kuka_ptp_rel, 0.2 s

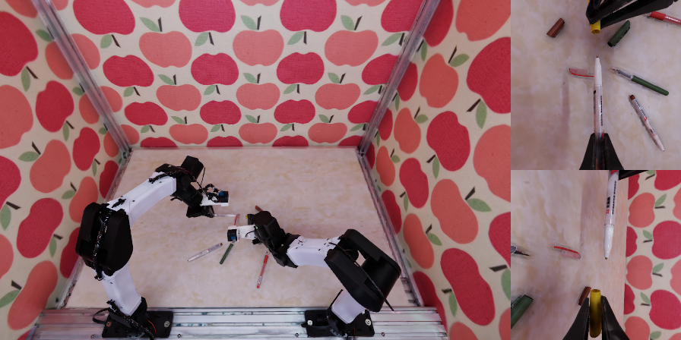R joints 45 91 35 26 14 -68, 318 -36 84, 75 43 -51, 55 4 84, 13. L joints -21 107 84 -60 24 68, 328 105 103, -4 -43 -90, -100 2 3, 9. Camera -117 -56 886, 64 0 -77, -1 -100 -1

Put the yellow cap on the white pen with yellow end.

R: PTP_REL {A1 -0.11, A2 -0.01, A3 -0.12, A4 0.35, A5 -0.28, A6 -0.08}
R: GRIP(0.0)
L: PTP_REL {A1 0.10, A2 0.07, A3 0.13, A4 -0.21, A5 0.12, A6 -0.10}
L: GRIP(0.0)
